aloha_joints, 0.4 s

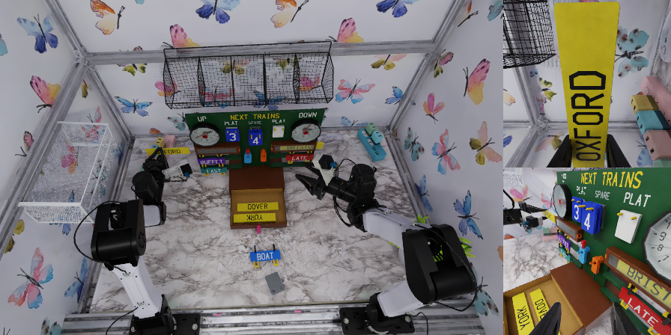R joints 9 91 41 39 -42 -11, 397 -125 209, 61 78 -13, 79 -61 6, 48. L joints 7 114 49 65 7 90, 519 350 172, 100 0 -1, -1 0 -100, 29. Camera -89 36 945, 57 0 -82, -3 -100 -2
[0.121, 1.992, 0.850, 1.137, 0.122, 1.572, 0.31, 0.162, 1.590, 0.721, 0.681, -0.736, -0.197, 0.51]

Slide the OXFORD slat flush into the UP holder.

[0.122, 1.992, 0.850, 1.138, 0.122, 1.572, 0.19, 0.140, 1.667, 0.681, 0.848, -0.576, -0.551, 0.52]
